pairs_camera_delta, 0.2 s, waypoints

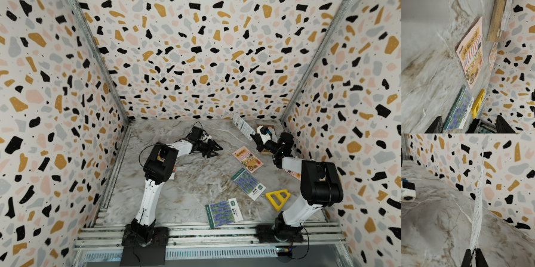R 291 10 931, -63 -48 62, 74 -62 28, 5. L 107 106 984, 88 27 39, 46 -68 -57, 48. Camera 902, 2 -64 -76

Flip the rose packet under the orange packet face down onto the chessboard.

R: position x=+40 y=+3 z=+16 rotation rx=-20.0 ry=-13.1 rz=+24.5 grip=-5 | L: position x=+56 y=-6 z=+21 rotation rx=+6.4 ry=-9.9 rz=-13.8 grip=+1
